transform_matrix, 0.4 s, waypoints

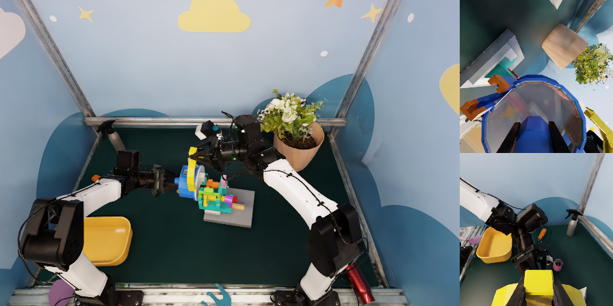R 351 39 323, 14 96 -25, 99 -14 2, 26. L 364 118 151, 22 -91 -35, 69 -10 71, 30. Camera -117 -63 898, 63 0 -77, 0 -100 0
right matrix: 0.014 0.989 0.144 0.351 0.246 -0.143 0.959 0.039 0.969 0.022 -0.245 0.323; gripper: 0.026
left matrix: 0.684 0.695 0.224 0.364 0.403 -0.104 -0.909 0.118 -0.608 0.712 -0.351 0.151; gripper: 0.030

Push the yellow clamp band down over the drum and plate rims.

right matrix: 0.027 0.989 0.147 0.352 0.252 -0.149 0.956 0.037 0.967 0.011 -0.253 0.307; gripper: 0.000
left matrix: 0.684 0.694 0.223 0.364 0.403 -0.104 -0.909 0.118 -0.608 0.712 -0.351 0.150; gripper: 0.000
